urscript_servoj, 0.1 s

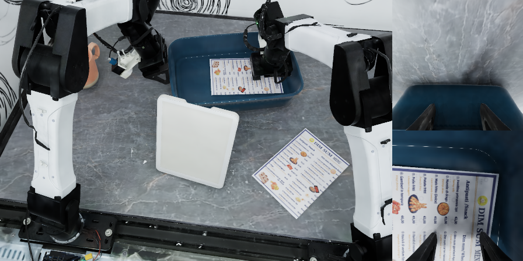R joints 23 136 108 -44 8 10, 495 -114 22, 34 -1 -94, 21 -97 8, 55. L joints -11 125 99 -56 18 -115, 432 170 61, 7 -34 -94, 97 23 -1, 55. Camera -141 9 708, 52 7 -85, 13 -99 0
servoj([0.4048, 2.3731, 1.8863, -0.7689, 0.1387, 0.1700]) # right
rq_move(98) # right
servoj([-0.1864, 2.1828, 1.7251, -0.9835, 0.3142, -2.0129]) # left
rq_move(99) # left

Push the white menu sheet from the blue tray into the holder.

servoj([0.4162, 2.3528, 1.8086, -0.6841, 0.1004, 0.1849]) # right
rq_move(82) # right
rq_move(98) # left
